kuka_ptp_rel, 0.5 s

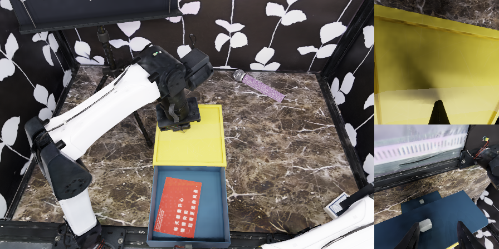R joints 116 94 88 -73 30 -64, -57 30 206, 39 35 -85, 2 92 39, 48. L joints -46 102 112 -87 -1 -57, 247 46 237, 13 -14 -98, 17 -97 17, 0. Camera -123 23 777, 58 2 -82, 4 -100 1

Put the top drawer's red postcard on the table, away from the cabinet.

R: PTP_REL {A1 -26.45, A2 -1.83, A3 13.14, A4 -7.29, A5 -28.75, A6 -32.46}
R: GRIP(60.1)
L: PTP_REL {A1 -0.01, A2 0.13, A3 0.14, A4 -0.11, A5 0.10, A6 0.00}
